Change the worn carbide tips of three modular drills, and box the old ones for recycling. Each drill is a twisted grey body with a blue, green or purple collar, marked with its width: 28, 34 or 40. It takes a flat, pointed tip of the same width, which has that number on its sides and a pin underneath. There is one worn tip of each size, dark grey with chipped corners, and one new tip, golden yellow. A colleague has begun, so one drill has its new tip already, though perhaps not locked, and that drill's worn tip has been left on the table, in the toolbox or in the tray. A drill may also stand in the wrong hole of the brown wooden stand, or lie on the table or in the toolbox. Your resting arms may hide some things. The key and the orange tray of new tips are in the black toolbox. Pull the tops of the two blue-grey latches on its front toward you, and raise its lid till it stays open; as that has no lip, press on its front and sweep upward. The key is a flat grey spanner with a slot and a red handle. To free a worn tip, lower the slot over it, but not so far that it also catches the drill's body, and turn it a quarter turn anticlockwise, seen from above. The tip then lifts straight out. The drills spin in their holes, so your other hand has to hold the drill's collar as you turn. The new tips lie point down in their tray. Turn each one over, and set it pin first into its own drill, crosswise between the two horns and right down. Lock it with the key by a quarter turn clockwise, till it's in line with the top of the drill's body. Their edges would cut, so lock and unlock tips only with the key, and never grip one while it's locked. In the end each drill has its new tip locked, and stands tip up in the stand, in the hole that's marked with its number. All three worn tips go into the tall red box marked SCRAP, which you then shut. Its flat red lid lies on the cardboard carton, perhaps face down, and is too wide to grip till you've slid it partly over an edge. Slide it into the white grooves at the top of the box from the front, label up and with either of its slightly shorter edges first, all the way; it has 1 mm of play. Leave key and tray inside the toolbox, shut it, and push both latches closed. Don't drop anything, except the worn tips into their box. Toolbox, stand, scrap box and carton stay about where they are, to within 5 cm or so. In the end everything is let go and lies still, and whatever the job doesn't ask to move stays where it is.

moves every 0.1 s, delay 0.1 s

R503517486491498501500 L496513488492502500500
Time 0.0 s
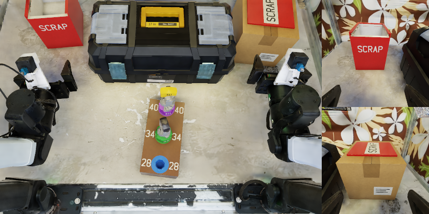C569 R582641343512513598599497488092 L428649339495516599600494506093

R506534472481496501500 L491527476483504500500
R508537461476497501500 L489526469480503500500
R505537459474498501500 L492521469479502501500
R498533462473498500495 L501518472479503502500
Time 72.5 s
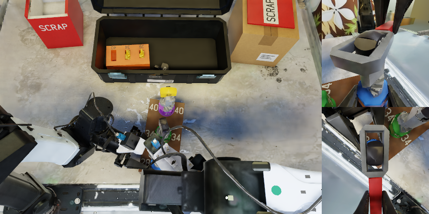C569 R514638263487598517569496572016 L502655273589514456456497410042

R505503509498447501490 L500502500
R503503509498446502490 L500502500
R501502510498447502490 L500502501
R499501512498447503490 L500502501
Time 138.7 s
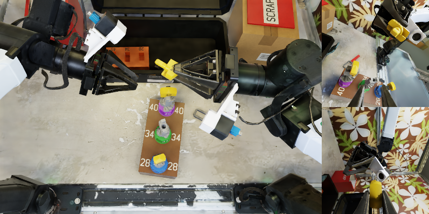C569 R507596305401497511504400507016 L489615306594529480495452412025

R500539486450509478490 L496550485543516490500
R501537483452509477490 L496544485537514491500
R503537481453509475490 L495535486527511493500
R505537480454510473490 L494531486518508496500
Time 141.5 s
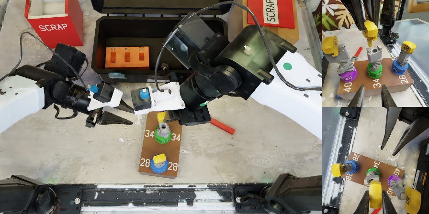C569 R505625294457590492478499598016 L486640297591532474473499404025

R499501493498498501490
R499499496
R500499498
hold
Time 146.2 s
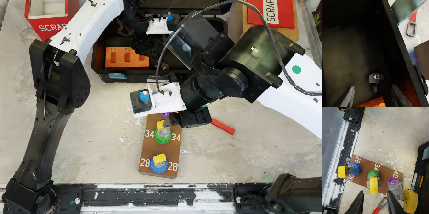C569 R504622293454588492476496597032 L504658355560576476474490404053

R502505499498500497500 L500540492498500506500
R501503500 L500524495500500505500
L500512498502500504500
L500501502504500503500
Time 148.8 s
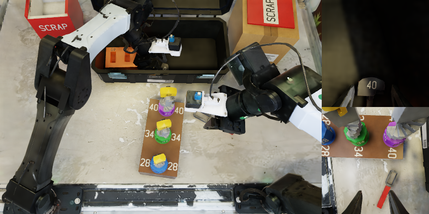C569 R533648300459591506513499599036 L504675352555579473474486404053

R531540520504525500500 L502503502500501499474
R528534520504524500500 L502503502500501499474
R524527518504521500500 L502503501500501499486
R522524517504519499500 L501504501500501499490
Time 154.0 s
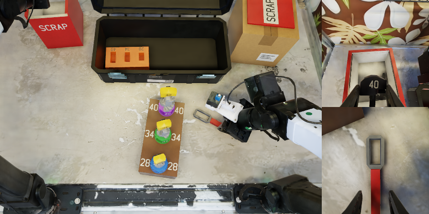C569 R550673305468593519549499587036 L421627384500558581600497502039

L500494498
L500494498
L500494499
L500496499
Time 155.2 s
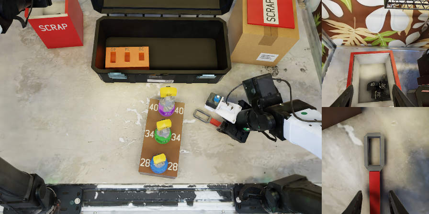C569 R550676305468593519550499587036 L420625384499556583600497503057

R497505502
R497502504 L517498487502511498500
R497501503 L534495474505522496500
R497502502500500500471 L549497452506532494500
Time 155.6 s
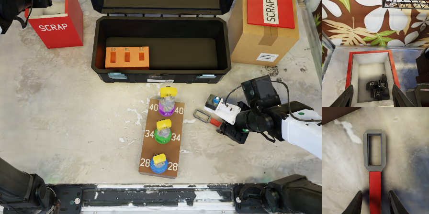C569 R550678305468593519550499587036 L422626382503556583600496499057

R497502502500500500471 L557497439508538493500
R497501501500500500486 L560500433508540493500
R498501501500499500493 L559505431508540493500
R499501500500499500493 L559509431508541492500
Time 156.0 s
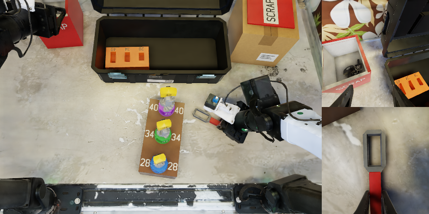C569 R549678306468593520550499586016 L436625362533551579594490467057

R500501500500500500492 L558512430508541492500
L557513430508542492500
L556514428509542491500
R501499496498500499490 L554516427510543491500
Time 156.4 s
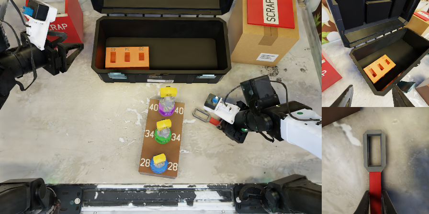C569 R549678306468593520550499587016 L450629340563543565575486436057

R502497492496500498490 L554518425510544490500
R503488490495500498490 L552519426511545490500
R504479489495500498490 L550519426511544490500
R504470490496500499490 L548520426512544489500
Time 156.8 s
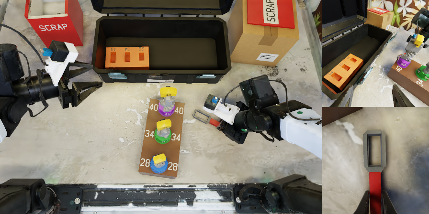C569 R549677304469594517550501587016 L465635320587533537543488411057

R502464493498499499490 L546520426512544489500
R503462480497493499490 L544520427511544488500
R504463465495488499490 L542523429508543489500
R503454451495482499490 L536523436505537490500
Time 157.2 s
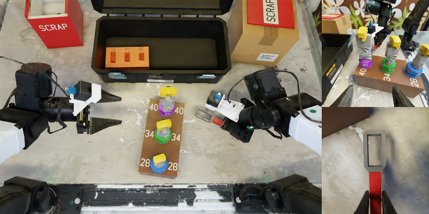C569 R550668302470594514548502588016 L480641299597523500500496400057

R500444446495477500490 L530520443503532492500
R492434452496474502490 L524516452502526492500
R487431457497472502490 L521513457501524493500
R476434464497471503490 L515510469498516495500
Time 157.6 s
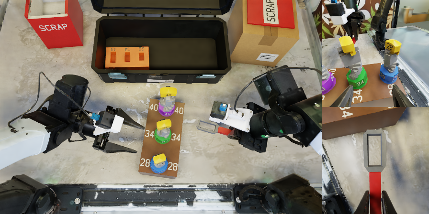C569 R548650291468594509528500596016 L491647284593518469468502405057

R468436470498470503490 L510506479496509497500
R457449475499470503490 L507504486496504498500
R449459479500471504490 L506506486495503500500
R451477480499476503490 L507508487494502501500
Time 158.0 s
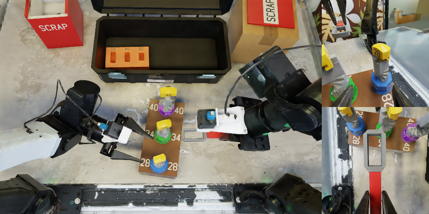C569 R535631285465593500495498600016 L495648279591515461460506408057

R455485483500481504490 L507510489494502502500
R461493486500486505490 L507511490494501503500
R463496489501489505490 L507511491495500503500
R477502492500494504490 L507512490495500503500
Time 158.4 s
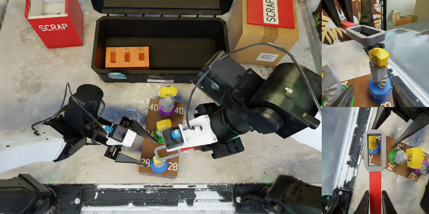C569 R519630279467594490470499595016 L498648277590514459458505409057

R490506495500497503490 L506513490495500503500
R499503498500500503490 L507513491496500503500
R502501497 L506512491496500502500
R501495498500501503490 L506513491497500502500
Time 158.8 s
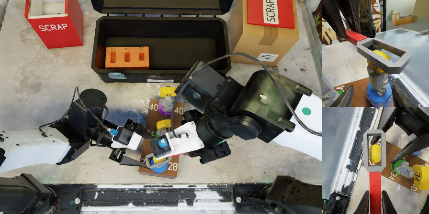C569 R516633278467594489467500594016 L501649276590513459458505409057

R501494498500501504490 L505514491497500502500
R501494498500501503490 L503518492496500504500
R502494498500501503490 L500523492494500505500
R501493498 L498521492494500505500
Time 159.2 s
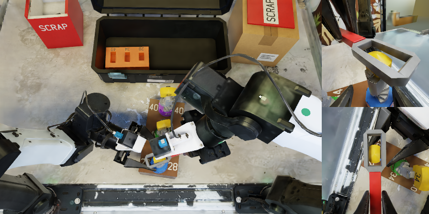C569 R516633278466594489467499594016 L503651275590513459458505410057

R501495498 L497517492494500505500
R500498498 L497515493495499505500
L497516493495499505500
L497516492495500505500
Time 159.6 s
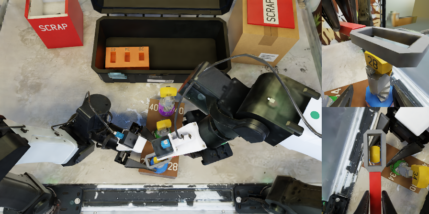C569 R516632277464593489467498594016 L503651275590512458457505410057

L497516492495500506500
L497515494495500506500
L497515495495499506500
L497514496495499506500
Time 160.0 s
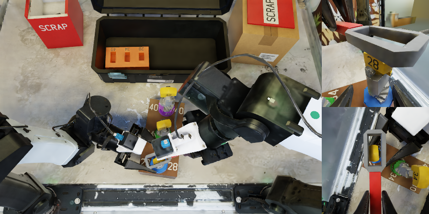C569 R516632277464593489468498595016 L503652274590512457456505410057

L497514496495499506500
L497513496495499505500
L497513496495499505500
L497513497495499506500
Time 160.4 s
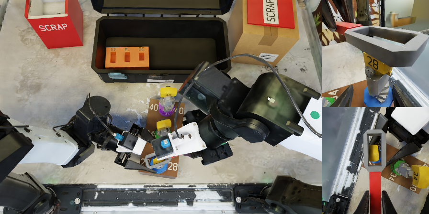C569 R516632277464593489468498595016 L503652274590512457457505410057

L497513497495499506500
L497513496495499506500
L497513496495499506500
L497513496495499506500
L497513496495499506500
R502500501 L497514495495499506500
R503500502 L497514493494500506500
R502503502500500501490 L497514493495500506500
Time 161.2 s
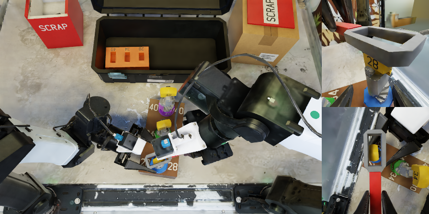C569 R516632278464593489468499595016 L503652274590511458457505410057

R501506501 L497514493494500507500
R499508501 L497514493494500507500
R497506502501499503490 L497514493494500507500
R497506503502499502490 L497514493494500507500
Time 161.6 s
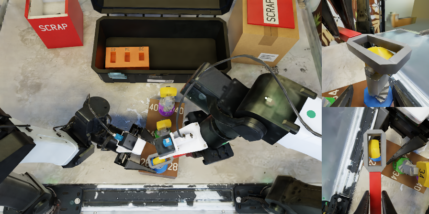C569 R517634277465593487469501595016 L503652274590511458457506410057

R498508503 L497514493494500507500
R498504504503499502490 L497514493494500507500
R498501504503499502490 L497514493494500507500
R497497504503499502490 L497514493494500507467
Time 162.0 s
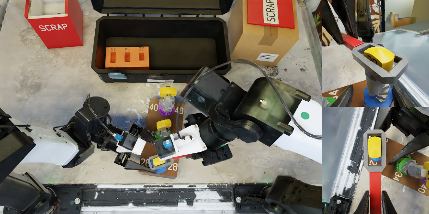C569 R518637277465593486469502595016 L503652274590511458457505410057

R496496504503499502490 L497514493494500507467
R496496503503499502490 L499514499496498506482
R497496504503499502490 L498514501496497507500
R497496504503499502490 L498513501496497507500
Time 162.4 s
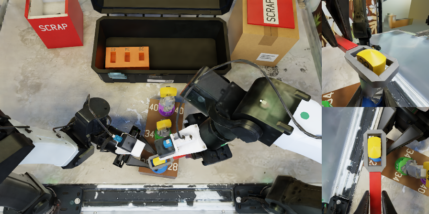C569 R518637277465593486469502595016 L503651272589510455454504411028

R497496504503499502490 L498513500496497507500
R498496502503522501490 L498515500496497507507
R499496501502544501490 L498516501496497507500
R501496496503555501490 L498516500496497507500
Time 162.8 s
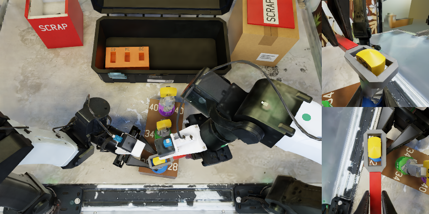C569 R518637276464593489477503597016 L503651272589511455454504411028

R501497496503559501490 L498516500496497507500
R497498497503558502490 L498516501496497507500
R495497498503558503490 L498516500496497507500
R494498498503557503490 L498516500496497507500
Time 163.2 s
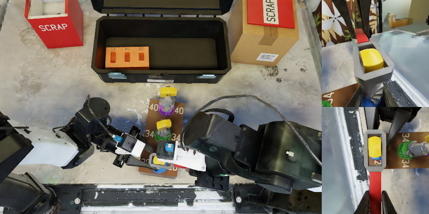C569 R518636269464593506521502598016 L503651272589511455454504411028

R494498498503556503490 L498516501496497507500
R492499498504555502490 L498516500496497507500
R492498498504554501490 L498516500496497507500
R492497499505553500490 L498516500496497507500
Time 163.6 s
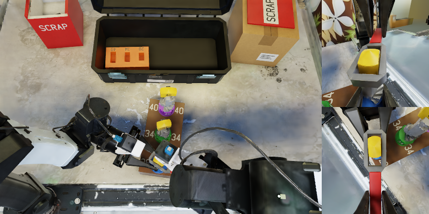C569 R515637262470594520561503579016 L503651272589511455454504411028

R493497498505552500490 L498516501496497507500
R488498497505544499490 L498516500496497507500
R482497497505536498490 L498516500496497507500
R487496501505524499490 L498516500496497507500
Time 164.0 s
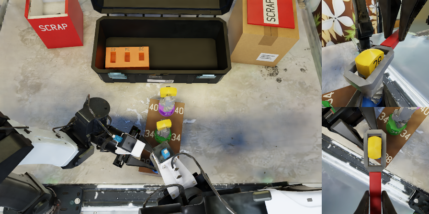C569 R510637258484594529589501546016 L503651272589511455454504411028

R494495504506514501490 L498516501496497507500
R497495505505508503490 L498516500496497507500
R497495505505506503490 L498516500496497507500
R497495506505506503490 L498516500496497507500
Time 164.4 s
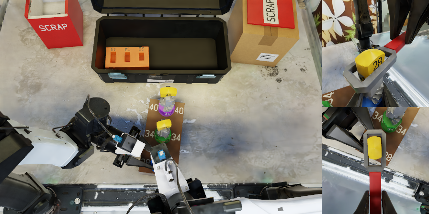C569 R508638257490594532593498536016 L502651272589511455454505411028

R497495506505505503490 L498516501496497507500
R497495506505504502490 L498516500496497507500
R498494506504503502490 L498516500496497507500
R498494506504502502490 L498516501496497507500
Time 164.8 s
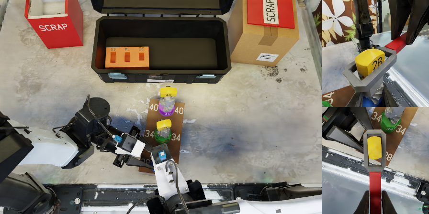C569 R508638257490594533594498533016 L503651272589511455454505411028

R499494506504501502490 L498516500496497507500
R499494506504501502490 L498516500496497507500
R499495506504500501490 L498516501496497507500
R499495506503500501490 L498516500496497507500
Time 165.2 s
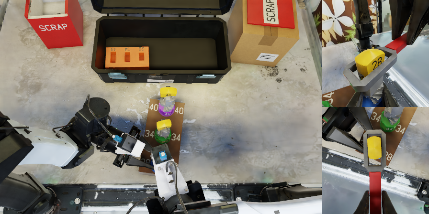C569 R508638257490594533595499531016 L503651272589511455454505411028

R499495505503500501490 L498516500496497507500
R499496504 L498516501496497507500
R499496504 L498516500496497507500
R499497504 L498516500496497507500
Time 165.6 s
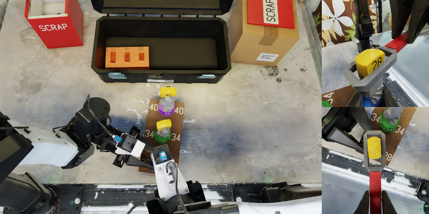C569 R508637257490594534595498532016 L503651272589511455454505411028

R499497504 L498516500496497507500
R499497504 L498516501496497507500
R499498504 L498516501496497507500
R497497502502504501490 L498516500496497507500
R494498500503508502490 L498516500496497507500
R494498500503508501490 L498516500496497507500
R495499500502507502490 L498516500496497507500
R496498500500505503490 L498516501496497507500
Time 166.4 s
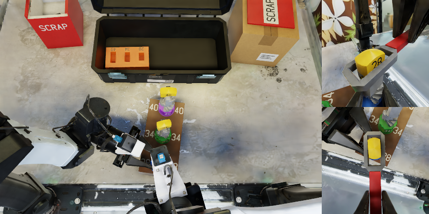C569 R507637257493593537596496529016 L502651272589511455454505411028

R496498500500505504490 L498516501496497507500
R497498500500504504490 L498516500496497507500
R497498501500504504490 L498516500496497507500
R497498501500503503490 L498516501496497507500
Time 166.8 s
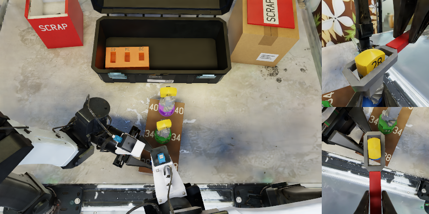C569 R507637257493593537596496527016 L502651272589511455454505411028

R497499501500503503490 L498516500496497507500
R498499501500502502490 L498516500496497507500
R498499501 L498516500496497507500
L498516501496497507500
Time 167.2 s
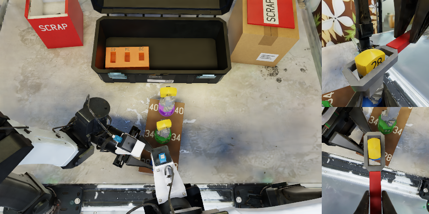C569 R507637257492593537597498526016 L502651272589511455454505411028

L498516501496497507500
L498516501496497507500
R500498502503497501490 L498516500496497507500
R501497504505494502490 L498516500496497507500
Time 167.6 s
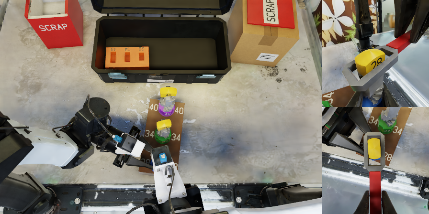C569 R507637257492593537597498525016 L502651272589511455454505411028

R503497504506492502490 L498516501496497507500
R505496505507490502490 L498516501496497507500
R508492505507490500490 L498516500496497507500
R511489505507490498490 L498516501496497507500
R510491494500488492490 L498516500496497507500
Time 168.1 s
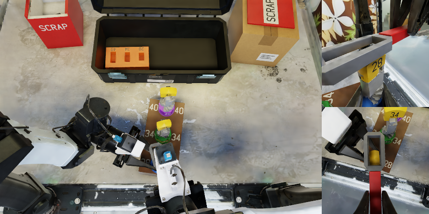C569 R506631261483587547597505526016 L502651272589511455454505411028

R509497483494485486490 L498516500496497507500
R513503486491476482490 L498516501496497507530
R518510491491467479490 L498516500496497507530
R525516495491458478490 L498515500495497507518
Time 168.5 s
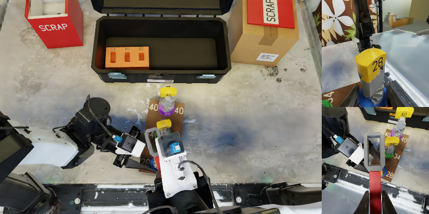C569 R505619265475581554595509531016 L502653272589513456456502410048

R526516495489452479490 L500503500
R520520490488447480490 L498495500497500502500
R512523484487444481490 L494492499495500504500
R504529480487441482490 L492489500496500503500
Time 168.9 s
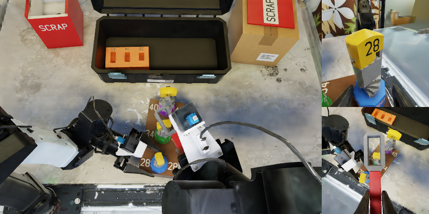C569 R515612277468580551583498555016 L501656271589516457457496410057

R499531478487440484490 L490486502499501500500
R495531477486439487490 L489486504501502497500
R491530477486438491490 L489485504502504495500
R487529478486438494490 L489483503502505494500
